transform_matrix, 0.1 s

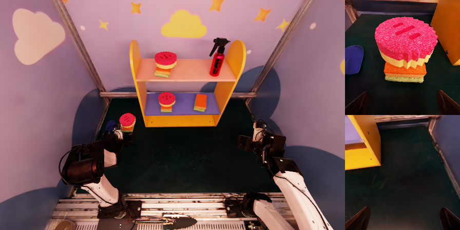R 288 -347 176, 78 -12 -62, -15 -99 0, 97. L 397 365 42, 90 -1 -44, 0 -100 3, 93. Camera -54 62 799, 63 -1 -78, -1 -100 1
right matrix: 0.611 -0.150 0.777 0.288 -0.095 -0.989 -0.117 -0.347 0.786 -0.003 -0.619 0.176; gripper: 0.097
left matrix: 0.435 -0.003 0.900 0.397 0.022 -1.000 -0.013 0.365 0.900 0.026 -0.435 0.042; gripper: 0.093

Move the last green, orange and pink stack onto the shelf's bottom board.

right matrix: 0.611 -0.149 0.777 0.288 -0.095 -0.989 -0.115 -0.347 0.786 -0.003 -0.619 0.176
left matrix: 0.380 -0.030 0.925 0.409 -0.005 -1.000 -0.031 0.361 0.925 0.008 -0.380 0.054; gripper: 0.092
